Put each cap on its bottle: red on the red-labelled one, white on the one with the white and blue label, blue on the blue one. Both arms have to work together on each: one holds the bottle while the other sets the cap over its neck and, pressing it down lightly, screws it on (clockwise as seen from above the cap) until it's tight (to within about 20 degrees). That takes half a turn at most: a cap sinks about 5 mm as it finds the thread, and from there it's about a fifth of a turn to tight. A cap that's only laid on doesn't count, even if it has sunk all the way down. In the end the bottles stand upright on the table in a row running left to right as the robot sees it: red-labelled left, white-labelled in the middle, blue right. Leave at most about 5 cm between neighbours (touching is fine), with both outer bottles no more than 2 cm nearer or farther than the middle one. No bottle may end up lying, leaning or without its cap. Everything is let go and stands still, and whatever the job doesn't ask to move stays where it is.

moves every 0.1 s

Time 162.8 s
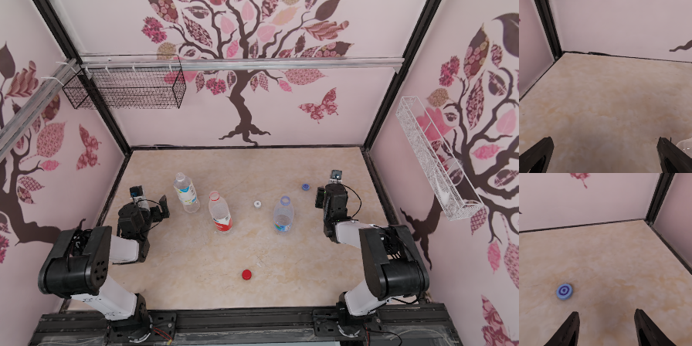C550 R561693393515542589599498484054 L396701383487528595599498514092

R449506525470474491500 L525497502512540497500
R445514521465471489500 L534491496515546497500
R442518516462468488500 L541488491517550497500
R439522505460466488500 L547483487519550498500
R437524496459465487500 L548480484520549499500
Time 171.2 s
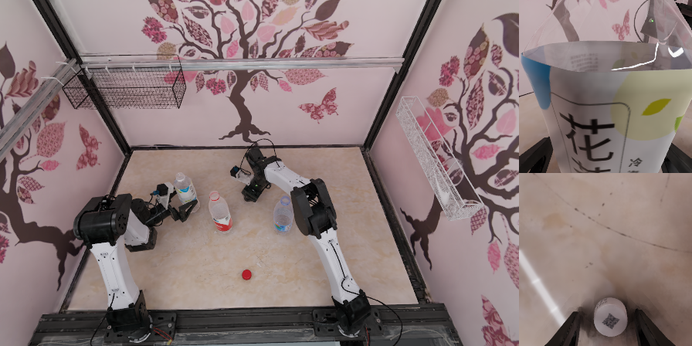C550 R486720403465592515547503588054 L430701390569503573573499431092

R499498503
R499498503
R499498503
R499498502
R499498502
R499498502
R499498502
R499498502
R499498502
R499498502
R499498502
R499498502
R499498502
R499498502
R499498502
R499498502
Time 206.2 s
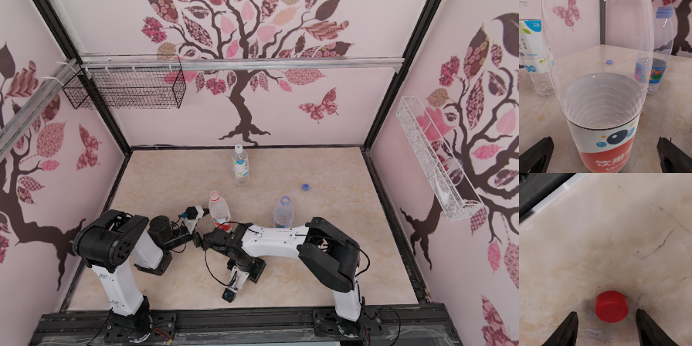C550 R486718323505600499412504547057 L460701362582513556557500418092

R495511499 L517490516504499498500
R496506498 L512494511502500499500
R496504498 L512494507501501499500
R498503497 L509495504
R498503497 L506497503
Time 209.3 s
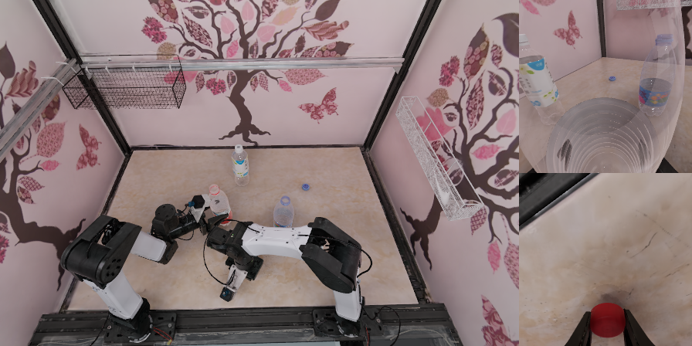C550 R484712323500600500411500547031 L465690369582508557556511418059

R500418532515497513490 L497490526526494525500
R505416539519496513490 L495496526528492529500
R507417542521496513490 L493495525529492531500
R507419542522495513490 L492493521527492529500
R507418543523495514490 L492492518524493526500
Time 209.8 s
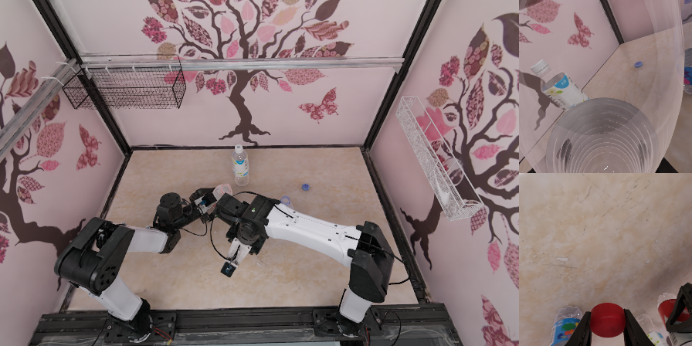C550 R483683336480596519413473542031 L463688379573515567552552432059

R506417544525495515490 L493492513519495521500
R505416545526495515490 L494492510515496516500
R502422544525495515490 L496492506510498510500
R499427544525495515490 L498492503507499506500
R492450540521496512490 L499490502505499503500
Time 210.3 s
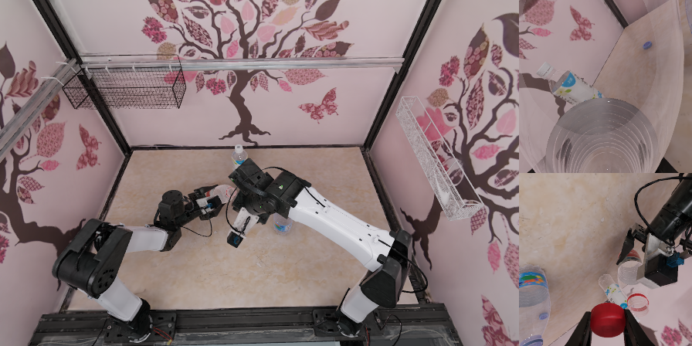C550 R483659351463584539418451529031 L462688382568519571544567440059

R487468536517497510490 L500489502505499501500
R485480527512498507490 L500488501505500500500
R486488522509499506490 L501487501505500500500
R489491518507499504490 L501487501505500499500
R491489515507500505490 L500487501504500499500
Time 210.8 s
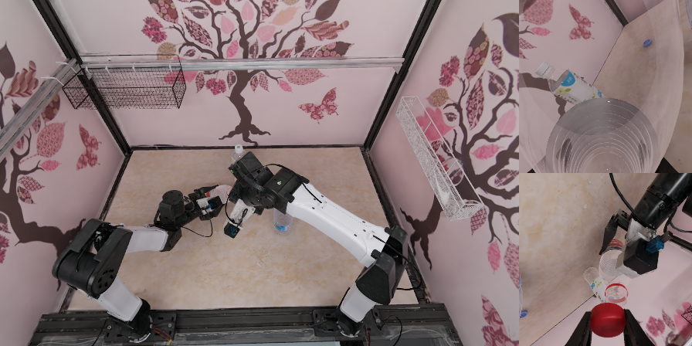C550 R480657357459580544419446523031 L461689382567519572544568441059

R494489513506500504490 L500487501504500499500
R496489511506500504490 L500487501504500499500
R498490509505500503490 L500487501504500499500
R499490509505500503490 L500487501504500499500
R499490508504500503490 L500488501504500499500
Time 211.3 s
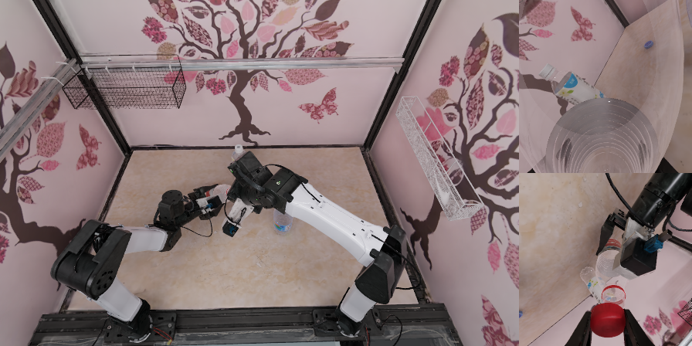C550 R478657358457578545420444522031 L462687382567518572544568442059

R499490508504500503490 L500492501503500500500
R500490508504501502490 L500496501
R500490508504501502490 L500498501
R500490508504501502490 L500498501
R500490508504501502490 L500498501
R500490508504501502490 L500498501
R500490508505501502490 L500498501
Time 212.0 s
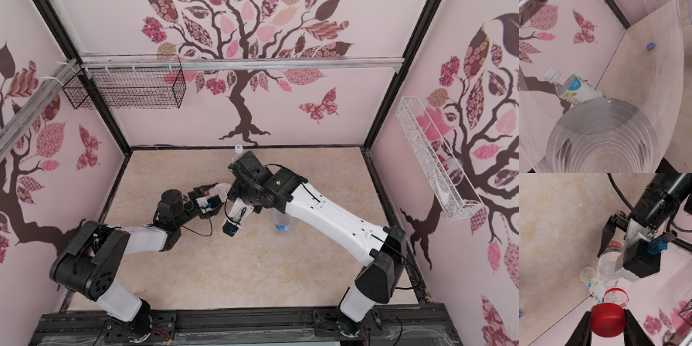C550 R478657358457578545420444522031 L462686382567517572544569443059

R499490507504500502490 L500498501
R499491506504500502490
R500491506504501502490
R500491505503501502490
R500492505503501502490
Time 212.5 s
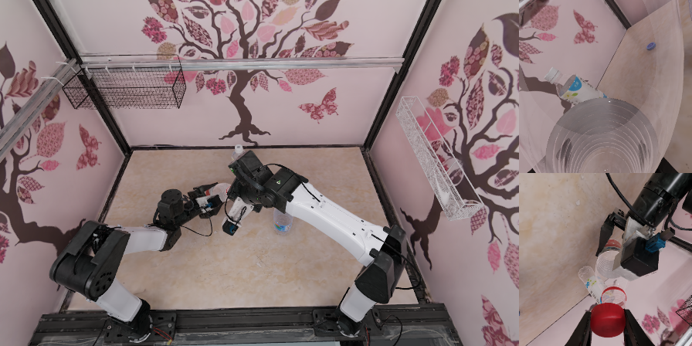C550 R478656359456578546421443521031 L462686382567517572544570443059

R500492505503501502490
R500492504503501501490
R500492504503501501490
R500492504503501501490
R500492504503500501490
R500492504503500501490
R500493504503501501490
R500493504503501502490
R498494508503501502490
R496496511
R494500513
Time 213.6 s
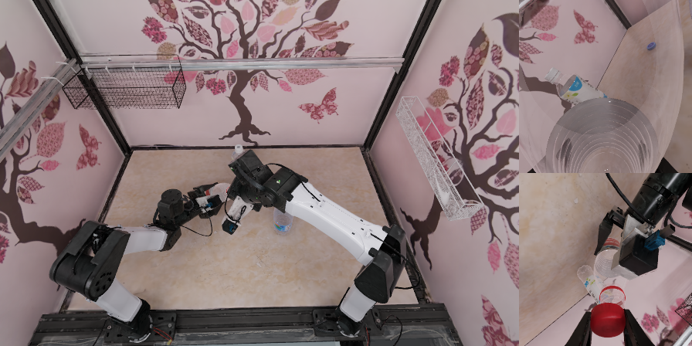C550 R478657360456577546421443521031 L462685382567517572544570443059

R493502514
R494499511
R495496508502500502490
R497494506
R497495504
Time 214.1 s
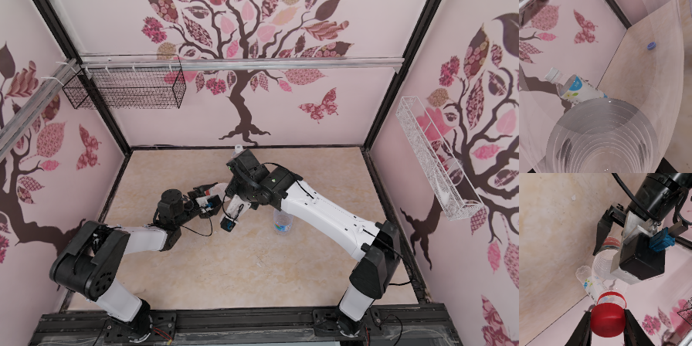C550 R476659363457577547421443521031 L461685382567517572544570443059

R498495503
R498496503
R498495503
R498495503
R498495503
R498496503
R498496503
R498496502
R498496501
R499497501
R499497501
R498497501
R499497501
R499497501
R499497501
R499497501
R499497501
R499497501
R499497501
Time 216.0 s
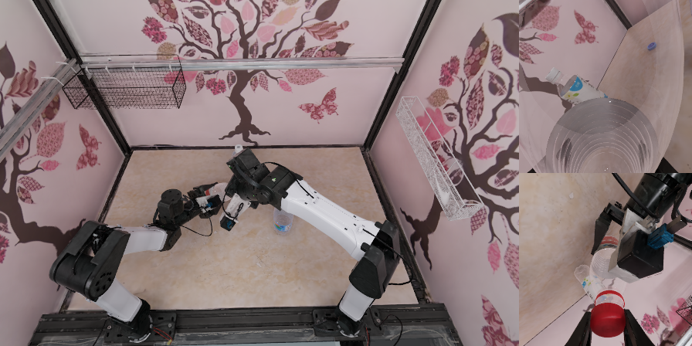C550 R476658363456576547421442521031 L462685382567516572544570444059

R499497500
R499497500
R499498500
R499498500
R498499501
R497502503
R495504504
R494507506
R494508506
R495507505
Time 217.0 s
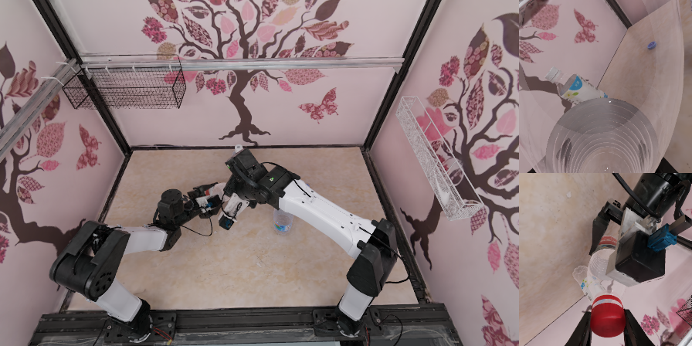C550 R475659365456576548421442521031 L461686382567517573544570444059

R495507505495509507490
R494508505489519513490
R494508505484527518490 L501499499
R494510505481531521490 L502499499
R494510505479533523490 L502498499
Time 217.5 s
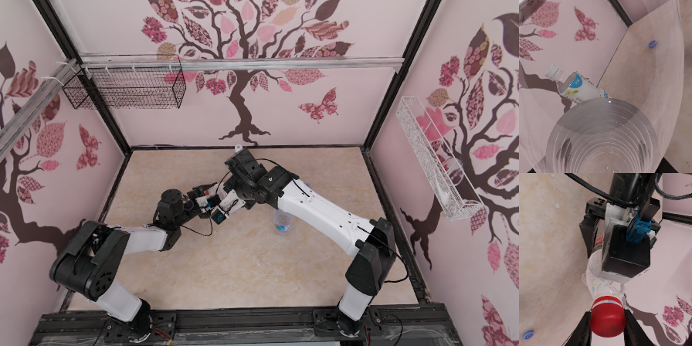C550 R475660365456576548435436541031 L461686382566517573545569443059

R495509504478535524490 L502498498
R495509504478535524490 L503498498
R495508504478535524490 L503498498
R495509504478536524490 L503498498
R495509504478536525490 L503498498
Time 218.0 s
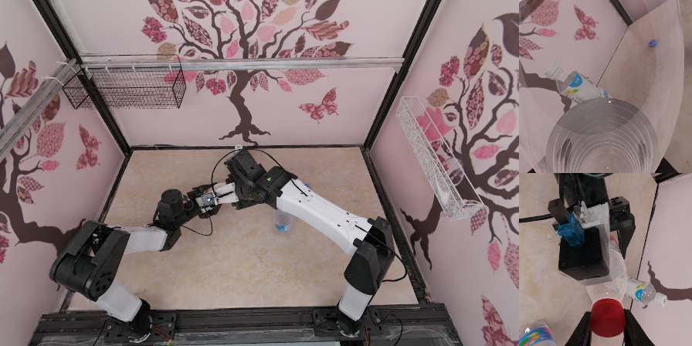C550 R475661366455576548480440577031 L461686383566518573545569443059

R494509504478536525490 L503497498
R494509504478536525490 L503497498
R494509504477536525490 L503497498502502499500
R494509504477537525490 L503496498502502499500
R495509504477537525490 L503496498502502499500
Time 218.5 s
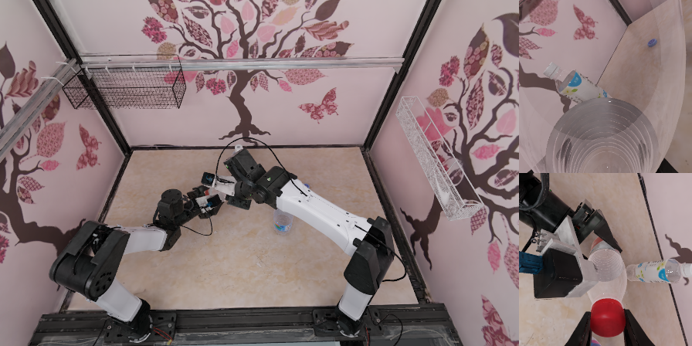C550 R475661366454575547528462588031 L461686382566518573544569443059

R495509505477537525490 L503496498502502499500
R495509505478538525490 L503496499502502499500
R495509505477538525490 L503495499503502499500
R496509505477538525490 L503495499503502499500
R496509505477538525490 L503495499502502499500
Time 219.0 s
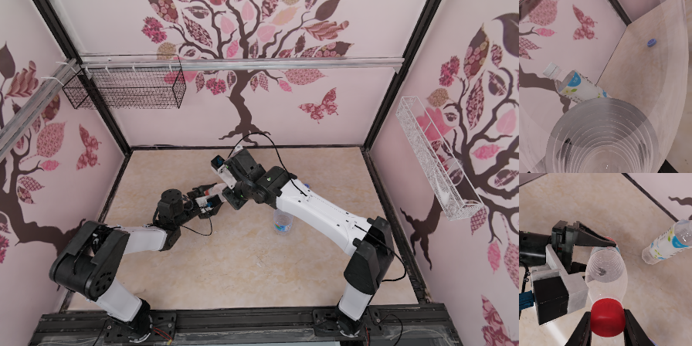C550 R475661366453575547567496574031 L461687382566518573544569443059

R496508505477538524490 L503495499
R500500500500500500490 L503495499
R500500500500500500490 L501491502505499498500
L501488504506499498500
L502491502505500498500
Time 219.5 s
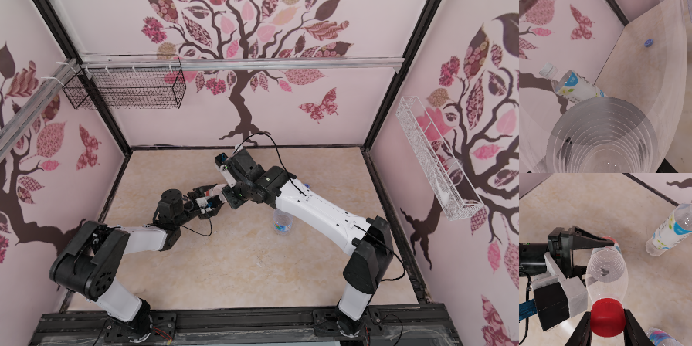C550 R475662365453575546573503569031 L461687382567519572543568441059

R501502500 L502493501504500499500
R501502500 L502493501504500499500
R501502500496507504490 L502493500503500499500
R501502500492514508490 L502493500503500499500
R501502500488520512490 L502493500503500499500
R500500500500500500490 L502493501504500499500
R500500500500500500490 L501492502504499498500
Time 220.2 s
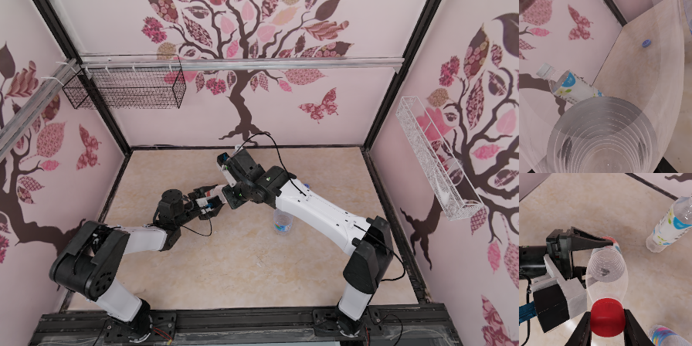C550 R475662365454576546575506566031 L461688382567520571543568441059

L501491503505499498500
L502493501504500498500
L502493501503500499500
L502494500503500499500
L502494500503500499500
R500501499499501500527 L502494500503500499500
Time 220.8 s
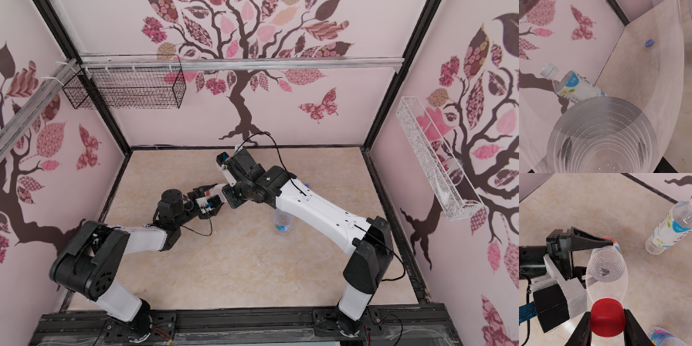C550 R475662365453575547575505566035 L461687382567518572544569442059

R500502499499501500527 L502494500503501499500
R501502499499500500519 L501497500
L496506501
L496507501497499501500
L496507501497499501500
R504494493 L496508501497499501500
R509486488 L496508501497499501500
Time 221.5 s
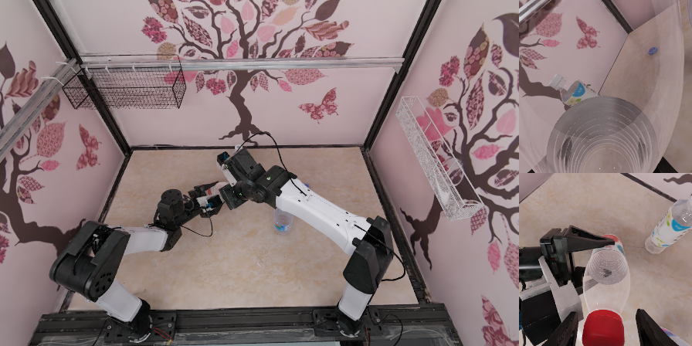C550 R476662365454576546575506566057 L463683382568513572544571445059

R515477483 L496508501497499501500
R519467480 L495510501496498501500
R523460483501500501500 L492514511490498498500
R526458486501501501500 L490515521486498495500
R536476501497502497500 L488515537480498489500
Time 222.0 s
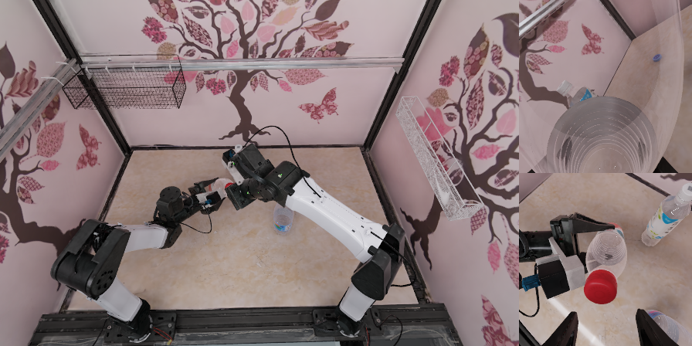C550 R481655361455577545575506566057 L463680383570509571546571446059

R546496515493503493500 L484522547473498485500
R553517530490503489500 L482527554467499480500
R552530536488501487500 L482529556463501477500
R547540538487498487500 L482530556461502475500
R545542539486497488500 L482532555460503474500
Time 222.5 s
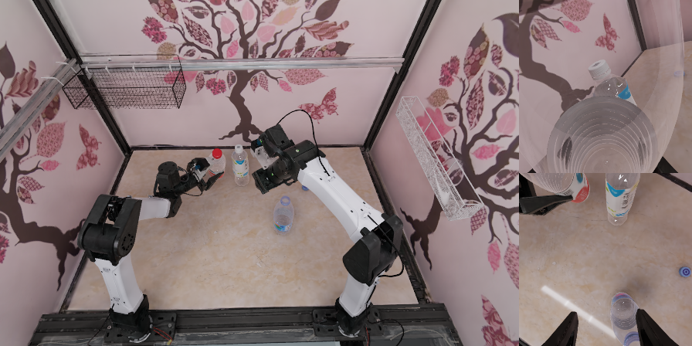C550 R503663376469588536583506556057 L457679409573507568561539431059

R544539538488496490500 L484538547462503476500
R543536539489496491500 L486544540465502479500
R544536537490496491500 L490548522471502486500
R544538537490496491500 L493549509478501492500
R545540535490496492500 L494543501484500496500
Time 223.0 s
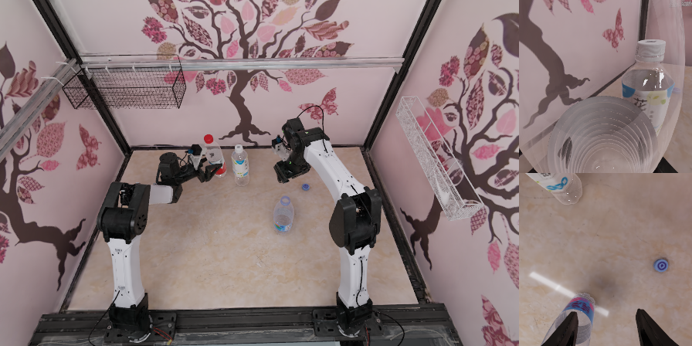C550 R522680395481595523585504552058 L455688421577508563563507422059

R545542535490496492500 L493536501488499498500
R545544533491496493500 L492530502490498499500
R545545531492496493500 L492527502491498500500
R540545524493496493500 L491526502491498500500
R536544520494497493500 L491527502491497501500
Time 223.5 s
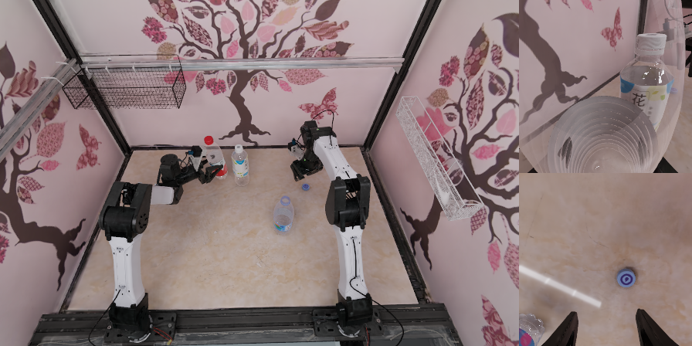C550 R540700410488598513587504550058 L456689421578508562562505422059

R526538512495496494500 L491527502491497501500
R518533509497496495500 L491528502491497501500
R509524505499496497500 L491528502491497501500
R505517503501497498500 L491528502491497501500
R503512500500497498500 L491528502491497501500
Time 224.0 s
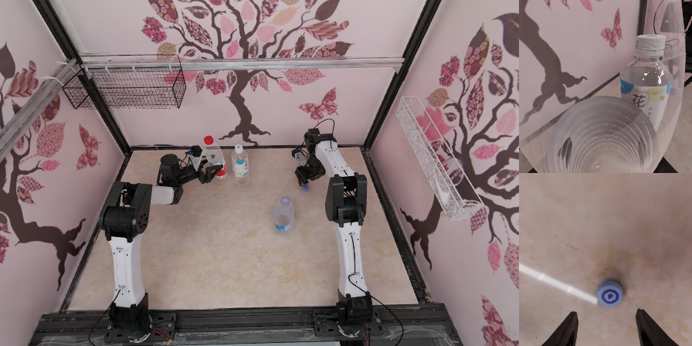C550 R545712413491599509586503551058 L456689421578507562562505422059

R503507500500497498500 L491528502491497501500
R503500501501497498500 L491526502491497501500
R503500500500498498500 L492522502492497501500
R504500499499498498500 L492521502492497501500
R503500498499498498500 L492521502492497501500
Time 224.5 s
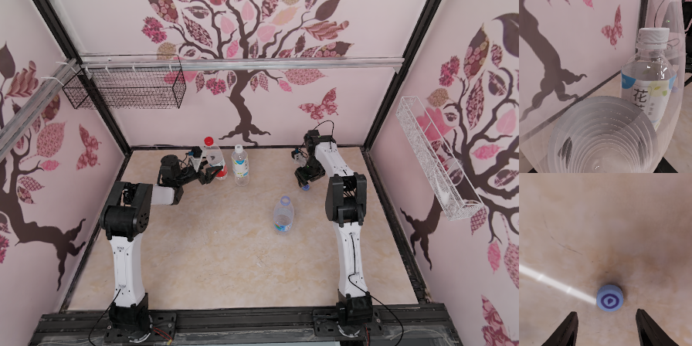C550 R545712413490599510586503551058 L455690421578508562562505422059

R503500498499498498500 L492521502492497501500
R504500499500498498500 L492522502492497501500
R504500499499498498500 L492522502492497501500
R504500498499498498500 L493520501493498501500
R504500498499498498500 L494517501494498501500
R503500498499498498500 L494515501494498501500
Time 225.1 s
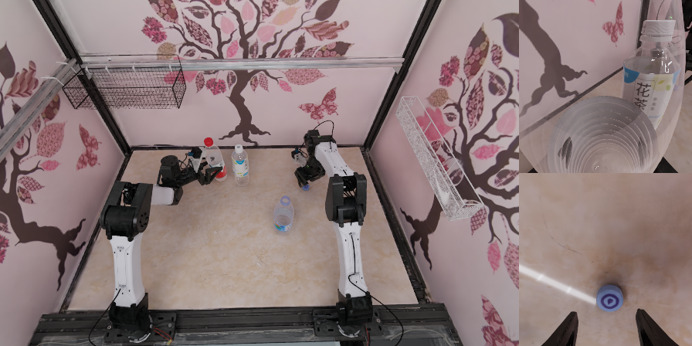C550 R545712413490599510586503551058 L455692421578510562562503422059

R504500498499498498500 L495515501495498501500
R504500498499498498500 L495514501495498501500
R503500499499498498500 L495514501495498500500
R504500499500498498500 L495514501495498500500
R504500499 L495514501495498501500
R503500499500498498500 L495513501495498501500
R504500497499498498500 L495514501495498501500
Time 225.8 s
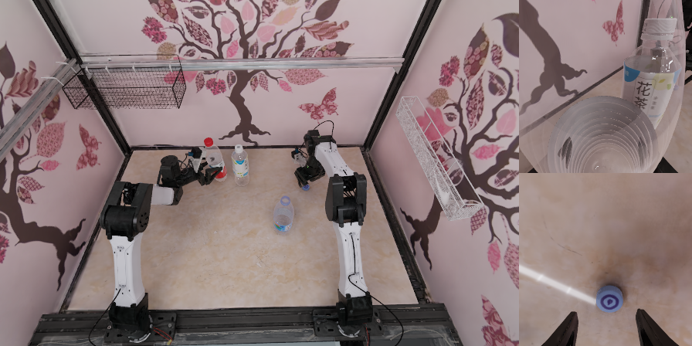C550 R545713413490599510586503551058 L455693421577510562563502422059

R504500497499498498500 L495513501495498501500
R504499497499498498500 L495513501496498501500
R504500497499498498500 L495513501496498501500
R504500497499498498500 L495513501496498501500
R504500497499498498500 L495513501496498500500
R504499497499498498500 L495513501496498500500
R504500497499498498500 L495512501496498501500
R503500497 L496510501496498501500
R503499497 L496509501497498501500
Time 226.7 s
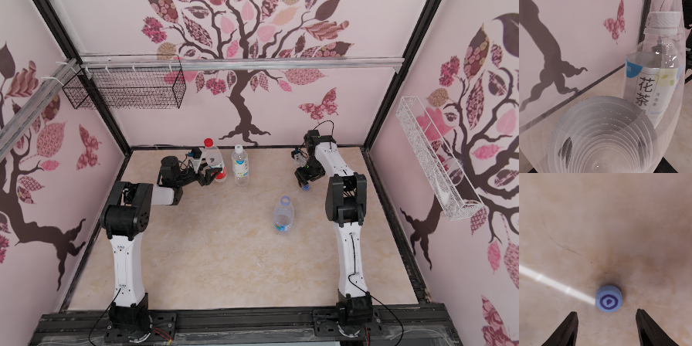C550 R545713413491599510586503552058 L454694421577511563563501422059

R503499497 L496509500497499500500
R503499497 L497508500497499500500
R503499497 L497508500497499500500
R503499497 L497508500497499501500
R503499497 L497508500497499501500
R503499497 L497511500497499500500
R503499497 L497514500497499500500
R503499498 L497517500497499500500
R503499498 L496518500497499501500
R502499498 L496515500
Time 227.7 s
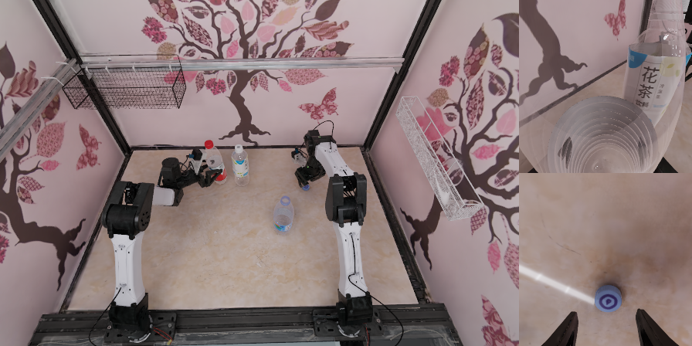C550 R545713413491599510585502552058 L454697421577512563563500422059

R502499499 L497512500
R502499499 L497510499
R502499499 L497509499
R502499499 L497508499
R502499499 L497508499
R501499499 L497509499
R501499499 L497508500
